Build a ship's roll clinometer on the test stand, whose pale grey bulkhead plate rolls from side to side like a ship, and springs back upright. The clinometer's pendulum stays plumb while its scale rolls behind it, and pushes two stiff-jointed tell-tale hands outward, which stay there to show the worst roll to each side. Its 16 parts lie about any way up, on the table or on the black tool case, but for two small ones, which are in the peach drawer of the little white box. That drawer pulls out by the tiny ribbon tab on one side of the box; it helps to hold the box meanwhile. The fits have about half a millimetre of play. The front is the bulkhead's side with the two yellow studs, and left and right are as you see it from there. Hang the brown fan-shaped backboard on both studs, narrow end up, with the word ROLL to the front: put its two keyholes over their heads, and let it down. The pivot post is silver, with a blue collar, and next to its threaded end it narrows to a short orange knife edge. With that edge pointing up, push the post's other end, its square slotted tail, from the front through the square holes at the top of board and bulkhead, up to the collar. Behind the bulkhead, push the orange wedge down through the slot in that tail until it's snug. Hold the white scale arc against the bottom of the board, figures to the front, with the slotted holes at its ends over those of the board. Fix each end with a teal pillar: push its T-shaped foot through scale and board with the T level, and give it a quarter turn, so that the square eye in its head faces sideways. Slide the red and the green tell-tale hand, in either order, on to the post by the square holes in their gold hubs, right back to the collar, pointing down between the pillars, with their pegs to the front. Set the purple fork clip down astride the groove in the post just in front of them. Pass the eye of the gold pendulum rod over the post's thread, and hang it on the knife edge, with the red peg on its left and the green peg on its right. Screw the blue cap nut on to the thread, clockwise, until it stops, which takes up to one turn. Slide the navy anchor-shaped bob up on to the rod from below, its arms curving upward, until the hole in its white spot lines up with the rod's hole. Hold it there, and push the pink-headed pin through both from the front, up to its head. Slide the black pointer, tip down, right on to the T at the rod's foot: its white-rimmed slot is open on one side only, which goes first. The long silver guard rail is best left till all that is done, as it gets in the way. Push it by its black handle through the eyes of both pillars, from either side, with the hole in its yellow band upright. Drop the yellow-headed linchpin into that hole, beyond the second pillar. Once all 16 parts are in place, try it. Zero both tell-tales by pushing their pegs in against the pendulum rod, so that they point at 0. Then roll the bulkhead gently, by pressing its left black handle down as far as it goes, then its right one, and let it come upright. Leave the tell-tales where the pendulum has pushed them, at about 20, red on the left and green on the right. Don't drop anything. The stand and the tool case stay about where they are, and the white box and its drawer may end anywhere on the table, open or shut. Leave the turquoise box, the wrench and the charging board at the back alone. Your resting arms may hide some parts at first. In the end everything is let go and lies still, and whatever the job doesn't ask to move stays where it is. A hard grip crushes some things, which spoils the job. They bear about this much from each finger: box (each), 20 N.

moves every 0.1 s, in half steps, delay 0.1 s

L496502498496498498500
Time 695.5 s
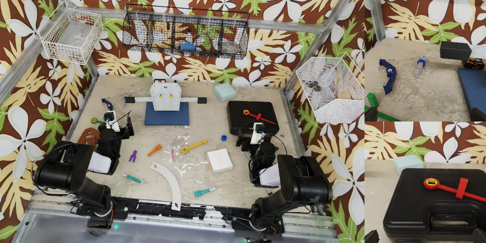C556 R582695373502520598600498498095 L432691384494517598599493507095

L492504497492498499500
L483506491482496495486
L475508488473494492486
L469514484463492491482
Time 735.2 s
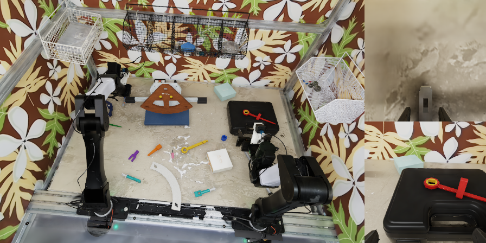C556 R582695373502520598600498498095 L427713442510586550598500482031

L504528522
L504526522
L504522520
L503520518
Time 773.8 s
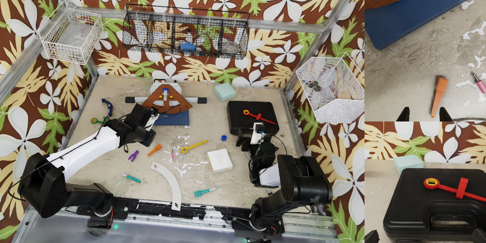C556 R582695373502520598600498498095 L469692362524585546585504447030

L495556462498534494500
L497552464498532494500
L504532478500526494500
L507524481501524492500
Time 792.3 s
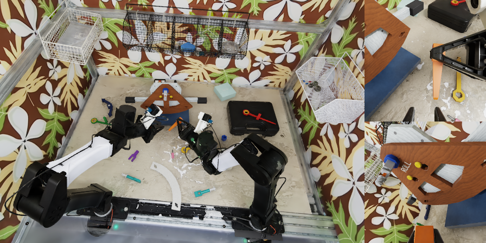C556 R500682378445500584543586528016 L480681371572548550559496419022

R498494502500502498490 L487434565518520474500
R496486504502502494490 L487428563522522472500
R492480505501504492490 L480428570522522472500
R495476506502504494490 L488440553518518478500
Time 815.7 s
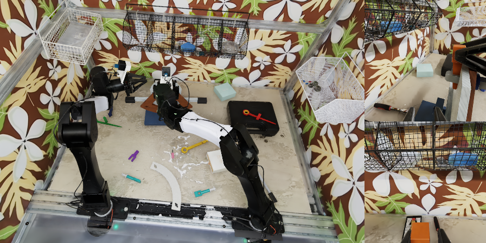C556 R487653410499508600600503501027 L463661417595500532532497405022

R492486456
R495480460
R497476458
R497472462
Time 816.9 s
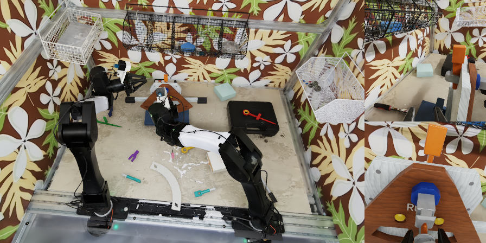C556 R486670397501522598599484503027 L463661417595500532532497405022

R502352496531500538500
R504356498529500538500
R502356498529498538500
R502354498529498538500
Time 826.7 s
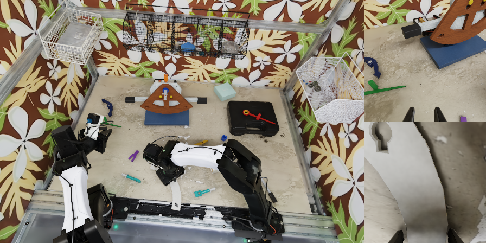C556 R492719324500600500581500559046 L429677360537541583591502458023

R500500500500502500460
R502500500500502500460
R502500500500502500466
R502500500500502500466
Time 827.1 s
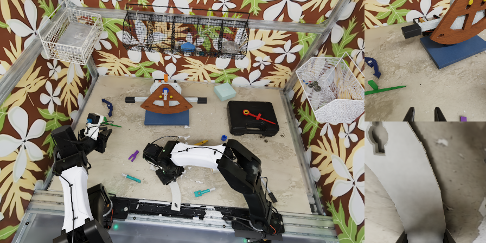C556 R492719324499600500581501559034 L429677360537541583591502458023

R502500500500500500466
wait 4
R502490498 L512500501500504496500
R502482498 L524502500497510492500
R506464502498500504490 L552504500495520486507
R513448507497502510490 L576506500492530479507
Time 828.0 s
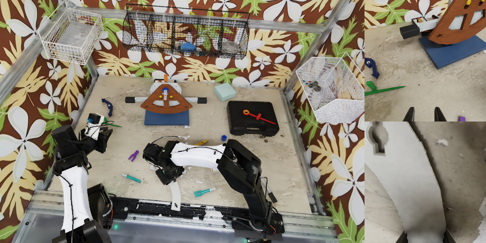C556 R492719324499600500581501559034 L431677360541542581589500455026

R514444505497502510490 L570504498494528478500
R525436514494500529490 L572502498494530476506
R530436522494500545490 L582504497492532475506
R520446518495498539490 L568504497494528478500
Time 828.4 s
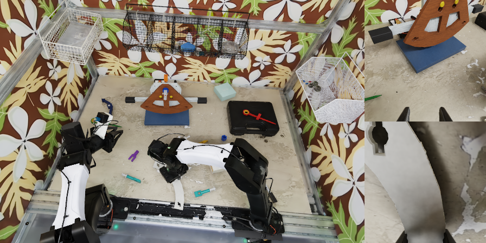C556 R499715324494600496582507557035 L443677360557540572581491442035

R506446526498496546490 L570504496492528477506
R494448527498494554490 L574500496494530474506
R499456516498492546490 L570500496494528476500
R504448526498494550490 L576500494494532474506
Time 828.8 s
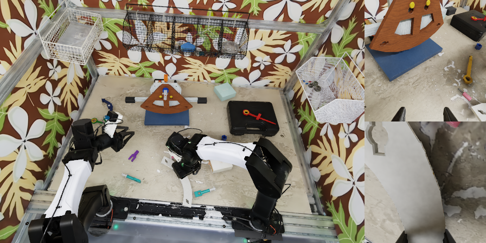C556 R507712327477597492581524553035 L455680360572537559568479430042

R498444530501492556490 L580498496494534474506
R498448522500492550490 L572494494496530476500
R502444526500492554490 L576492494496532476500
R500440526501490558490 L580492494496534474500
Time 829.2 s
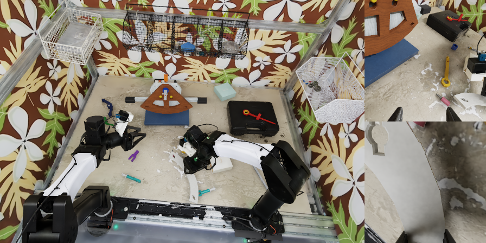C556 R512710330459591489576541550035 L466681360583532545555469422046

R497446518502490552490 L572494492496530476500
R504442524502492554490 L574490492498532474500
R506440522503490558490 L578486492500534472500
R501442518504490552490 L570488492498530476500
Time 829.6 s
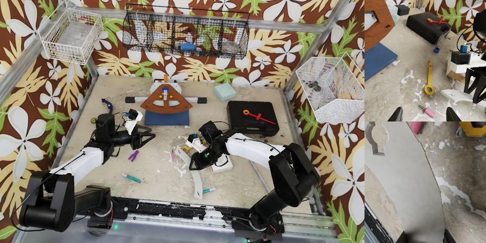C556 R517708333444582486569555547035 L477682360591526532540462417046

R508440521504490554490 L573486490498532476500
R510436519505488558490 L578476494502534472500
R505440514504488552490 L568476495502532476500
R511444515504492548490 L564472499502530476500
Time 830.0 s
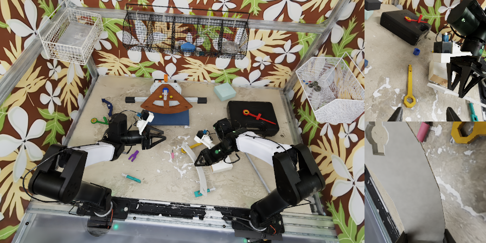C556 R522704337429569486558568545035 L488686358597519516523452415046

R506450505502490546490 L558462499506526475500
R506454504500490544490 L558470495504528478500
R508460505497492538490 L550476494502524480500
R498462502500492530490 L532476495505518484500
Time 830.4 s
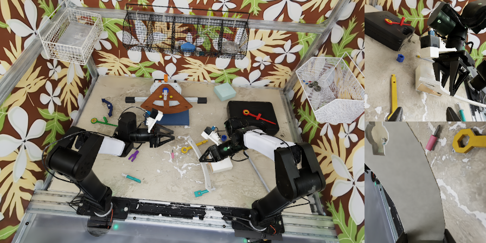C556 R526701338420558485547576545035 L497684359599510505509450414046

R496460504502494528490 L526478494505514486500
R495456508504496528490 L524482494503514488500
R497458514504498526490 L526488494501514490500
R497462514504498524490 L526492494501514492500
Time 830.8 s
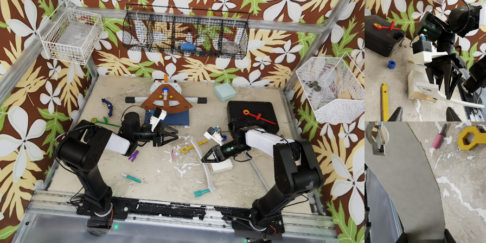C556 R527700338417552483541580544035 L500682358600504500502450413046

R497460516504498524490 L524492494501514492500
R497460518506498524490 L521494492501512492500
R495460518506498522490 L518496495500510494500
R493462515506498520490 L513496493500508496500
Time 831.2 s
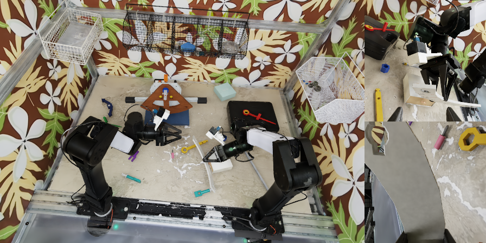C556 R528700338414549482538582544035 L503682358600501496497450413046

R491462515505500518490 L510494495502508496500
R491464515505500516490 L508496495502506496500
R491464515505500516490 L506500498500506498500
R491466515505500514490 L506502496
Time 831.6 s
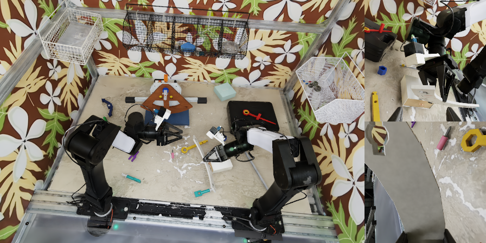C556 R528699338414547482536582544035 L504681358600500494495451413046

R493470513505500512490 L506502496
R495480508503500508490 L504502498
R498490502
R500496500
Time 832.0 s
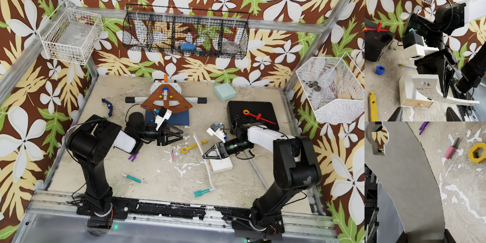C556 R527696340411543483531583546035 L504682358600500492493450414046

R500498500
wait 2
L506500500
L512500499
L530500498
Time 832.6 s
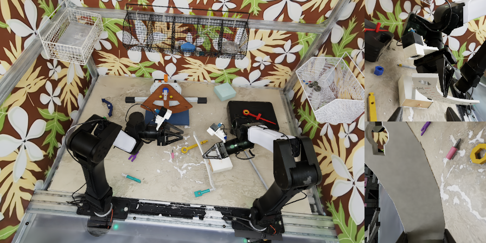C556 R527695340411542483531583546035 L505681357600499491492451413046

L538500501
L533500505
L527502510498492502500
L523506512496490502500
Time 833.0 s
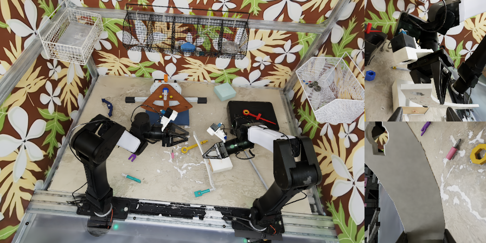C556 R527695340411542483531583546035 L511680355599499488489452413046

L523508510496492502500
L517508511496492504500
L515506511496492502500
L515506511496492502500
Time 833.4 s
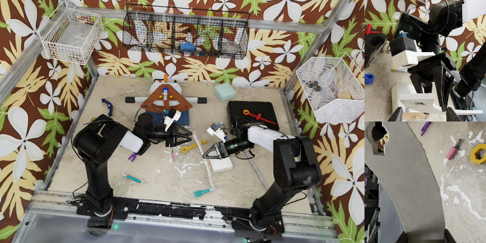C556 R527695340411542483531583546035 L514680355599499489490452413046

L517506509498494502500
L515506509498494502500
L511506509498494502500
L511504507498494502500
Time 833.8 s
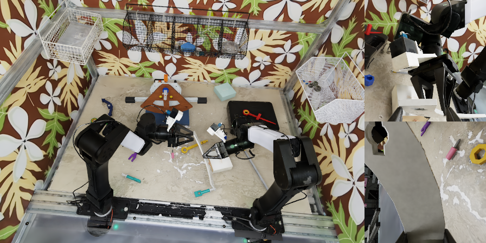C556 R527695340411542483531584545035 L516681355599499490491452413046

L511504507
L508504505
L506504505
L506502505
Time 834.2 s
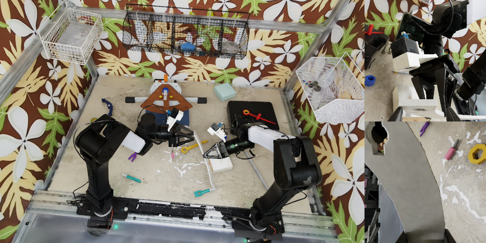C556 R527695340411543484532584545035 L516681356600499491492451413046

L506502505
L506502505
L506502504
L504502504
L502500504
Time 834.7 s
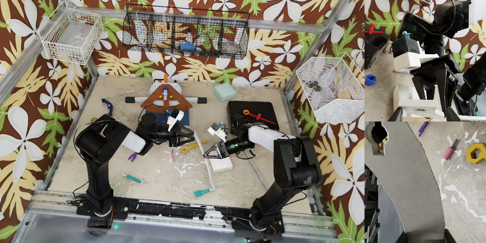C556 R528696340411543484533583545035 L517681356600500492493450414046

R496498498
R496498498
R496498498
L496502500
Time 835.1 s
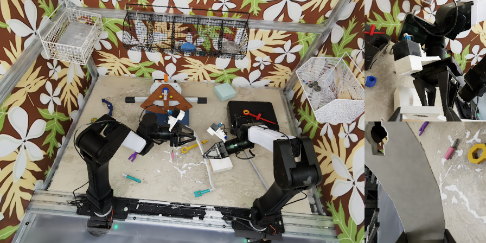C556 R527696340412543483532583546035 L518680356600500492493451413046

R504500504 L492504501
R504498504 L494504500
L494504498498502500460
L496504496498502500460
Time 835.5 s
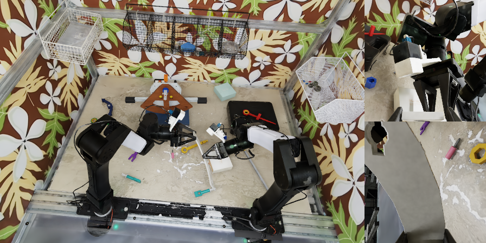C556 R527695340412543483531583547035 L518681357600500493494451413035

L496504496498502500466
L496504496498502500466
L496504496498502500466
L496504496
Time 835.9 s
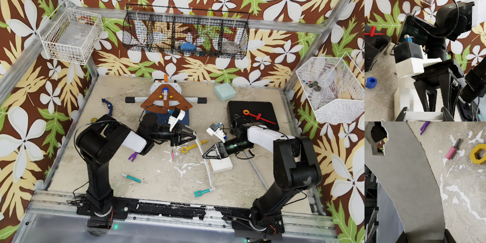C556 R527695340412543483531583547035 L518680357600500493493451413035

L496504496
L496504496
L498504496
L498504496
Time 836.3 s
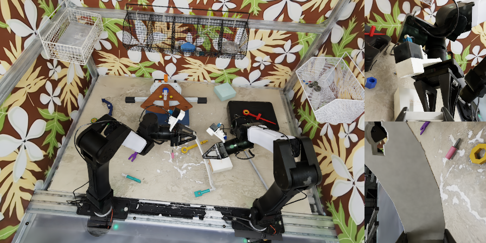C556 R527695340412543483532583546035 L518681357600499493493451413035

L498504496
L498504496
L498504496
L498504496
L498504496
L498504496
L498504496
L498504496
R500500502498502502514 L498504496
R500500502498502502512 L498504496
